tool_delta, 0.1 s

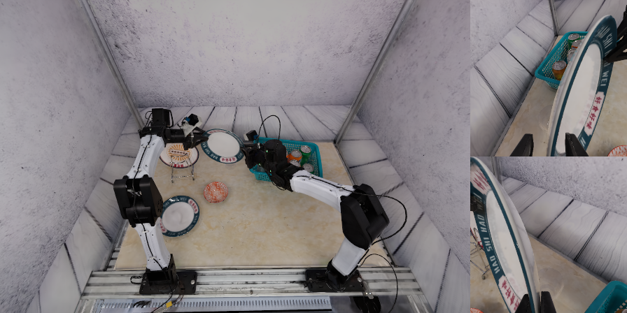R 31 598 582, -63 20 75, 76 -6 65, 6. L -137 568 626, 86 35 38, 32 23 -92, 26. Camera 875, -1 75 67, 100 1 0

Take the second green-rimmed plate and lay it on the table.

R504502498499502499494 L500502484500500500501
